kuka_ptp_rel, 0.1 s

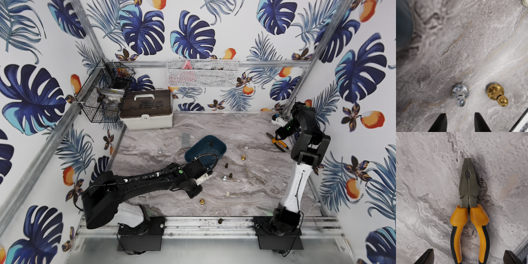R joints -19 138 126 -71 -8 -51, 475 -451 76, 15 9 -98, 52 -85 0, 66. L joints -58 79 46 -39 0 -1, 153 65 80, 16 -26 -95, -84 -55 1, 29. Camera -140 47 875, 63 1 -78, 0 -100 -1

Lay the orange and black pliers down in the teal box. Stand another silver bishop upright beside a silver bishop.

R: PTP_REL {A1 -0.10, A2 0.49, A3 -1.77, A4 2.32, A5 0.07, A6 -0.46}
R: GRIP(66.3)
L: PTP_REL {A1 0.03, A2 1.03, A3 -1.54, A4 2.58, A5 0.01, A6 0.04}
L: GRIP(29.2)
